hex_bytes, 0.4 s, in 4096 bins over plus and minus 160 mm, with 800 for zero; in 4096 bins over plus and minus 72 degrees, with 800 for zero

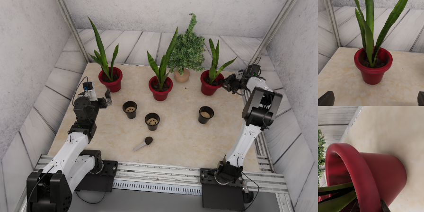R 392 770 669, -50 63 59, 53 76 -37, 22. L -291 658 513, 0 17 98, 100 -4 1, 95. Camera 881, 1 84 55, 100 -1 0

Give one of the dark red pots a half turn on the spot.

9777E67F381E7B8760F1480080080080080080000F
